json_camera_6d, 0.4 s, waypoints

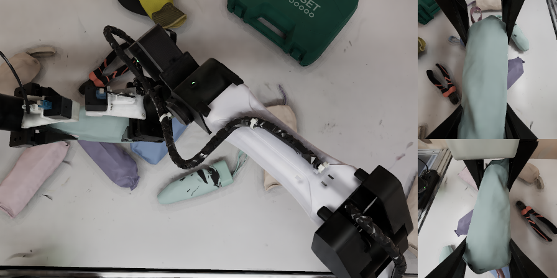R -148 -30 630, -70 25 67, -9 -96 27, 57. L -254 -29 640, 63 12 77, 0 99 -16, 49. Camera 737, 0 -21 -98
{"right": {"position": [-0.148, -0.030, 0.630], "rotation": [-0.713, -0.125, -0.690, -0.091, -0.959, 0.268], "gripper": 0.057}, "left": {"position": [-0.254, -0.029, 0.640], "rotation": [0.777, -0.096, -0.623, -0.004, 0.988, -0.156], "gripper": 0.049}}

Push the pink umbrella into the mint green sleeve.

{"right": {"position": [-0.142, -0.027, 0.633], "rotation": [-0.732, -0.140, -0.667, -0.081, -0.954, 0.289], "gripper": 0.077}, "left": {"position": [-0.256, -0.028, 0.641], "rotation": [0.782, -0.091, -0.616, -0.009, 0.987, -0.158], "gripper": 0.008}}
